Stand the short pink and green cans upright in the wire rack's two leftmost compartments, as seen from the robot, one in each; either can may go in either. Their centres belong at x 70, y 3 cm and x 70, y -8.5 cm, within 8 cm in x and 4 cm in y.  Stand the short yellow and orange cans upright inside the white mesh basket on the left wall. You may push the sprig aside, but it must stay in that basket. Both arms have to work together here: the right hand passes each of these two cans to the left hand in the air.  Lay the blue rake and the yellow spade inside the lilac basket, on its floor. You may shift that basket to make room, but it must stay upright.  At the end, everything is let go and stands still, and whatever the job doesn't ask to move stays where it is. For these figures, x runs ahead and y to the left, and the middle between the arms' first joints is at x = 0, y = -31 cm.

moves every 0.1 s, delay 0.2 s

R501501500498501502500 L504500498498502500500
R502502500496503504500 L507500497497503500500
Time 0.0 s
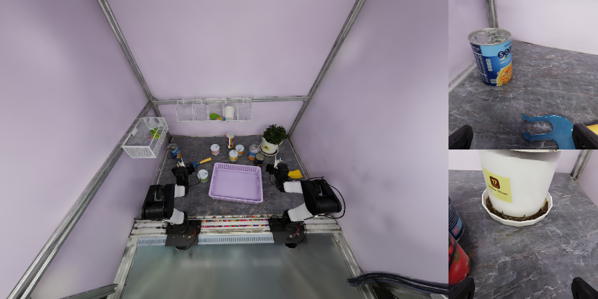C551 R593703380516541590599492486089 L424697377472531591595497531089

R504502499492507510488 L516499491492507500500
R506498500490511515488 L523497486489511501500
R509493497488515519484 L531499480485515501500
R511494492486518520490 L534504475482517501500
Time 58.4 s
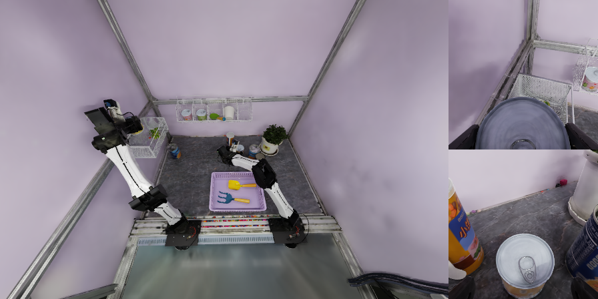C551 R526699413550534580585498447088 L382601379473535590596499529074

L500503501
R500498500 L500502501
R500498500
R500498500
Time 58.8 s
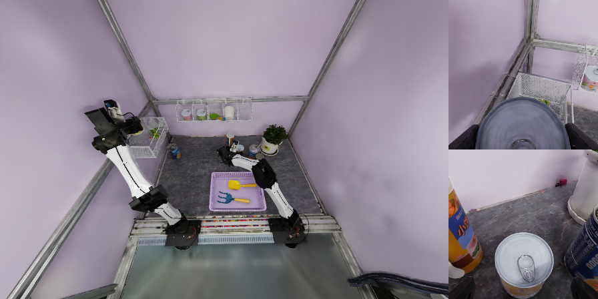C551 R526700412550534579585497448088 L382601379473536589596499529074

R500497501
R499497501
R500497501
R499497501
R499497501
R500502501 L500508503497501500490
R500506502 L499514505495501499490
R502518503 L497532509489503499490
R502529505 L495549515483504498490
R505539509 L495560519479505498490
R507545515 L495565520477505497490
R510547519 L499560518478505498490
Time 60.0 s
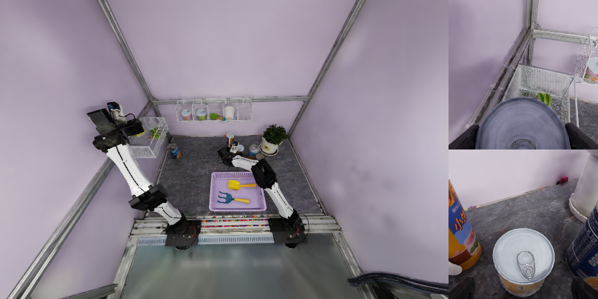C551 R526702413549534580586499448088 L380610381476546585596499528074

R512546519 L503551515480504499490
R511537518 L504540509485503500490
R509528518 L504534504489502500490
R505523515 L502527501492501501490
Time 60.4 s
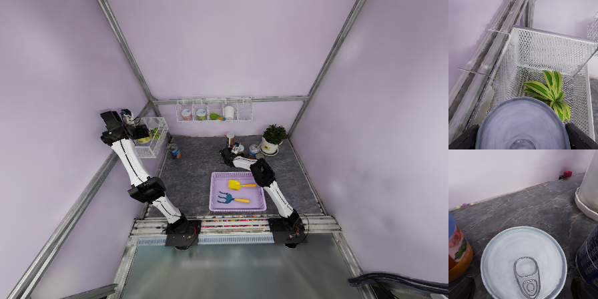C551 R530710417550534580585499447088 L380625386480561577597500525074

R503522512 L502521500494501501490
R500520508 L501506499498501503490
R498518506 L502502498
R498517505 L502503500
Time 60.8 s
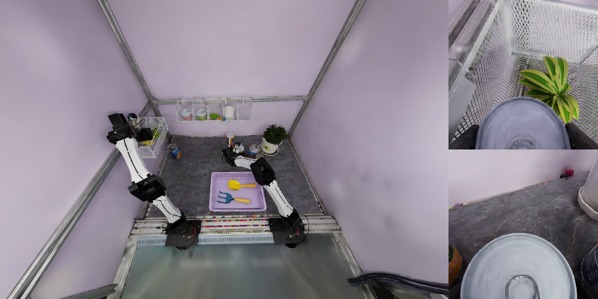C551 R533712421550534580585498447088 L380633388482567572597500523074

R498517504 L502503502
R498517504 L502503507
R498517504 L501503512500500502490
R499516503 L500503517
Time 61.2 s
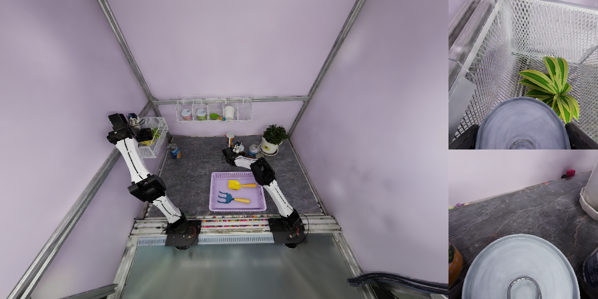C551 R532712421549534580585499448088 L380633388482567572597501523074

R501511501 L500506522
R501503501 L499506521
R500497502 L499507516500500500490
R500497501 L501507509
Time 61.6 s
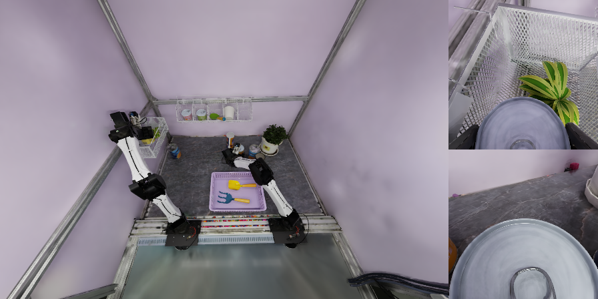C551 R532717422549535580585497448088 L380633391481565573597503523074

R499497500 L502507509
L502507509
L502507509
L502507509
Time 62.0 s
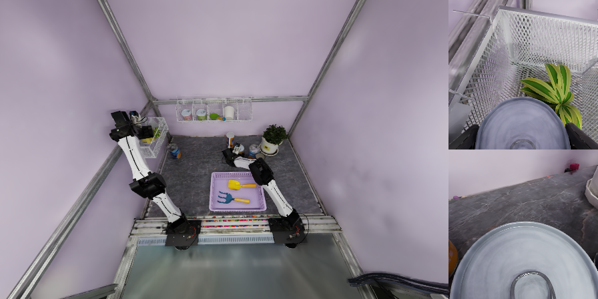C551 R532717422549535580585498448088 L380633392480565573597503524074

L502507509
L502506509
L502505508
L503505508
L503505508
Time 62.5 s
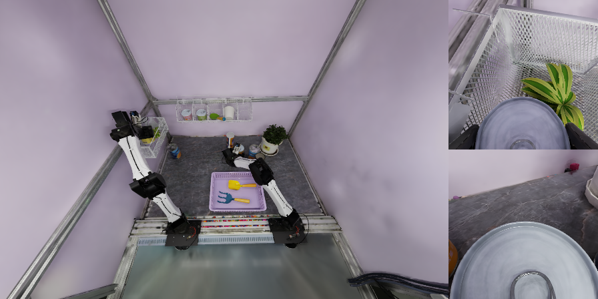C551 R532717422549535580585498448088 L380633392479566573597504524074

L502505508
L503504507
L503504507
R501499500500500501472 L503504507500502499514
R501499500500500501472 L503503507500502499505
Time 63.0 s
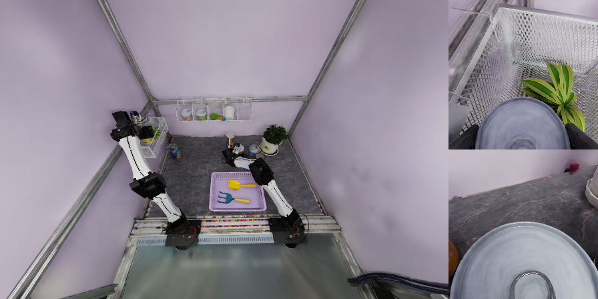C551 R532717422549535580585498448088 L380633393479566572597504525074

R500499500500500500484 L502504506
R500499500500500500487 L499506501
R500499500500500500487 L499507495497500498500
R500499500500500500487 L499505492496499499500
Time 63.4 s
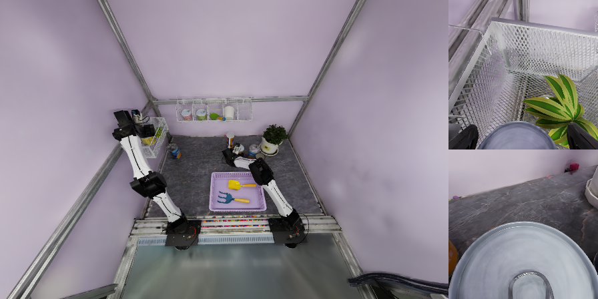C551 R532717422549535580585498448074 L381633396480563575597504523079

L501505492496499499500
R499490499 L501501492498500499500
R498481498 L501498492499500499500
R494460495497496501490 L501487491503500500500
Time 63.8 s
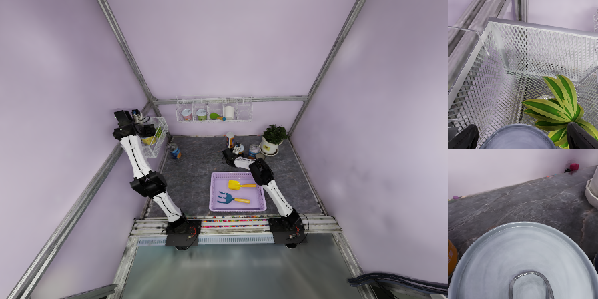C551 R532717422549535580585498448074 L381633396481563575597503522079

R491439492493492502490 L500477490506500501500
R483438491487480504490 L501462483511499502500
R476441491484471506490 L501448477515499504500
R471456487482462506490 L509435467518499505500
